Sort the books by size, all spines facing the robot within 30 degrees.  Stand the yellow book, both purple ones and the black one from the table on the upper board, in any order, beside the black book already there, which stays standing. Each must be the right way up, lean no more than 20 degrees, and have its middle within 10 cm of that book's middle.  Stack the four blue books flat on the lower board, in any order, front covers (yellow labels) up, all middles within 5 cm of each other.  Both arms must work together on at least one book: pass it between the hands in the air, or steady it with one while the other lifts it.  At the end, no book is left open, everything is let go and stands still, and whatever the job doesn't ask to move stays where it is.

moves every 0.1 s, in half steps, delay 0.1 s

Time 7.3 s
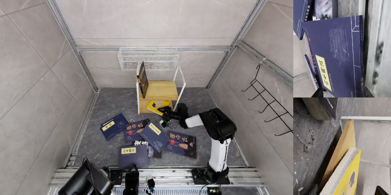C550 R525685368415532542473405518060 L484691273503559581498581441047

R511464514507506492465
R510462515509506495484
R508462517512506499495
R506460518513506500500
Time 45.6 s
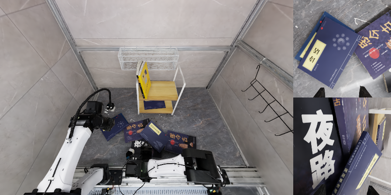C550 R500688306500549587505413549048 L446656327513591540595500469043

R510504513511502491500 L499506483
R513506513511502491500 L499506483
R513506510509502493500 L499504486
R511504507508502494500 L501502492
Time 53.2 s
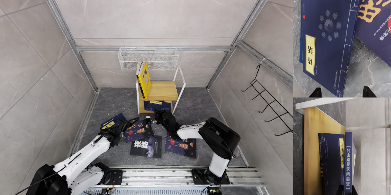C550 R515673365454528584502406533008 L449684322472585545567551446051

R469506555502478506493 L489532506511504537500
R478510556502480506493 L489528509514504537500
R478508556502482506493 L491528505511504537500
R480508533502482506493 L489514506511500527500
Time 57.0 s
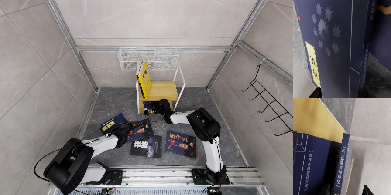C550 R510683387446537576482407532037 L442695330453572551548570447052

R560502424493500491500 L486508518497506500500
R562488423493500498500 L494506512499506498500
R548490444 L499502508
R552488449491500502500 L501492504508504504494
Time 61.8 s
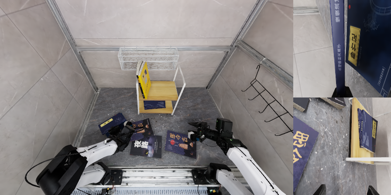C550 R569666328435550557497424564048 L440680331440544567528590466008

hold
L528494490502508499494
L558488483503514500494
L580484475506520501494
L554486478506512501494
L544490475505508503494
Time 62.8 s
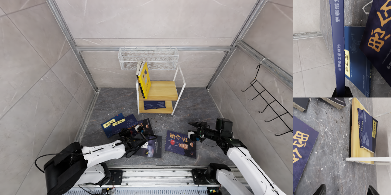C550 R569666328435550557497424565048 L462677327457544579524590463008

L549490484506510508494
L569490484507516509494
L550490489508512507494
L546490494509512508494
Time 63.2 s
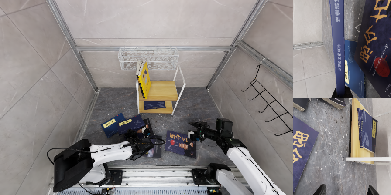C550 R569666328435550557497424565048 L472675325463543582521590462008

L553490496509514508494
L574488500510520510494
L560490501509514508494
L559490510511516507494
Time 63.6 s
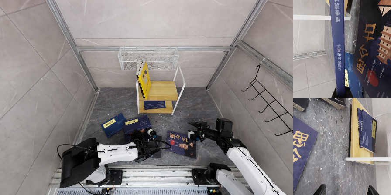C550 R569666328435550557497423564048 L484674325472541587518591463008

L564490516512518509494
L579490519513524510494
L565490518512518509494
L566488529513518507494
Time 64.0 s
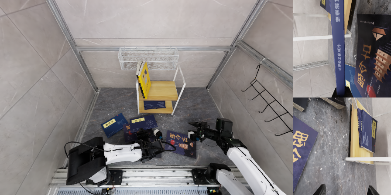C550 R569666328435550557497423564048 L493673327480538590514592464008

L566486542515520506494
L577488552516524508494
L556490542514518504494
L546494555512516506494
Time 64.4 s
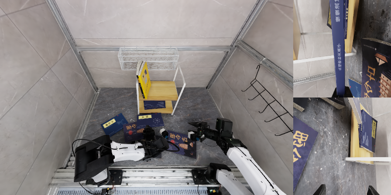C550 R569666328435550557497423564048 L504672332488532594508595469008

L543496568512518506494
L544500582512522506494
L538498561508520504494
L534492562511520501494
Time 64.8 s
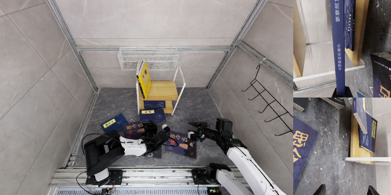C550 R569666328435550557497423564048 L507672342491528596501596473008

L531486572513520500494
L528492587513520500494
L522496595510516500494
L526496594508516497494
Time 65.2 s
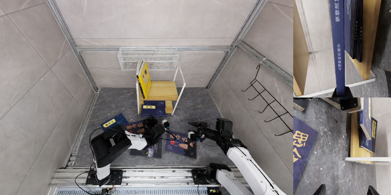C550 R569666328435550557497423564048 L508673353494524597497597476008

L531494578506516495494
L528500577506514495494
L524506573505514496494
L522510569503512495494
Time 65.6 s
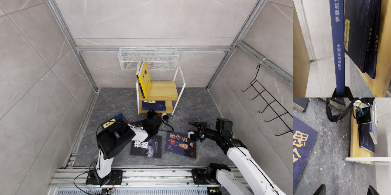C550 R569666328435550557497423564048 L509672365496522597497597478008

L519508546502512496494
L520510535503512495494
L519516531502512496494
L520520532502510496494
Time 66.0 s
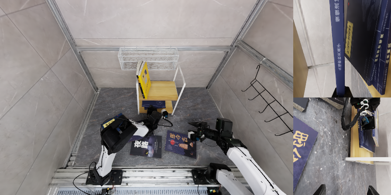C550 R569666328435550557497423564048 L510673374497522597496597478008

L515518529502508496494
L513512523503508495494
L513512520503508495494
L513514520503508495494
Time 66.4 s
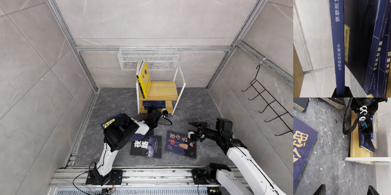C550 R569666328435550557497423564048 L510676378497523597496597477008

L515514522503508495494
L512512521506508495494
L513510520506508495494
L514506514505508493494
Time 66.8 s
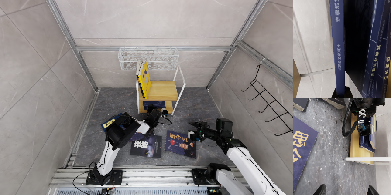C550 R569666328435550557497423564048 L511678380497523597495597476008

L513502510505508493494
L513498507505508493494
L512500506505508493494
L511500507505508493494
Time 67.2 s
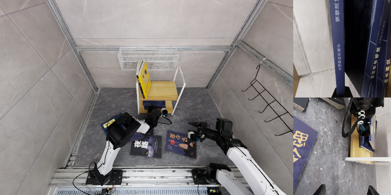C550 R569666328435550557497423564048 L511679381497523597495597477008

L512500506505508493494
L509500505503506495494
L507500502
L506500501
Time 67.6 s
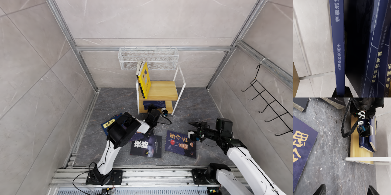C550 R569666328435550557497423564048 L512679382500522598497598478008

hold
hold
hold
hold
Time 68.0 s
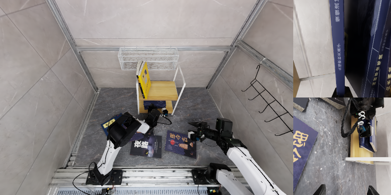C550 R569666328435550557497423564048 L512679382501521598498598479008

hold
R471500495501508504500 L498504501498500501517
R441500490503514508500 L498506504498500501517
R416500485506520511500 L499508506498500501514
R448506495500524510500 L498512504
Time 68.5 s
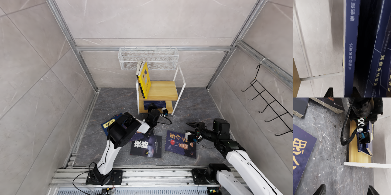C550 R562665326434548558497422562048 L512678382501521598498598479023

R458506508500534510500 L498516504487500503507
R457504511503540508500 L498520504477500503507
R432508498505536506500 L498524507467500500500
R462506507505534506500 L496520501473500501500
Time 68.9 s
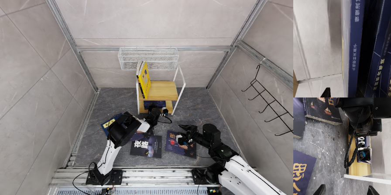C550 R550665322436546562502420560048 L513680384501524597498597476029

R470500516509542508500 L493516498469500499506
R466504514512544506500 L493510495466500499506
R436502497515536506500 L494502499463498499500
R462492507515534509500 L493494495470498498500
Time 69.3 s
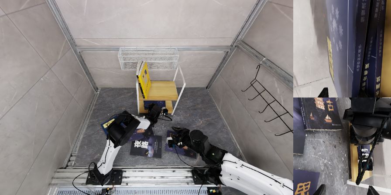C550 R539668320443546568505419559048 L513684385501537593497593463035

R467482513521536511500 L490500485472498500500
R455466510527536515500 L487506474472500500500
R426472497530530512500 L490504472472500500500
R448468503524526514500 L490500475477498500500
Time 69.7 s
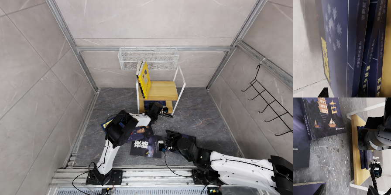C550 R530672317452544576506416553048 L513684386501547588499588453035

R454466506530526519500 L489500457481498502500
R449468500537524521500 L488500440487500503500
R437480488536518517500 L488496433490500503500
R436484484542514521500 L482494422488496497500
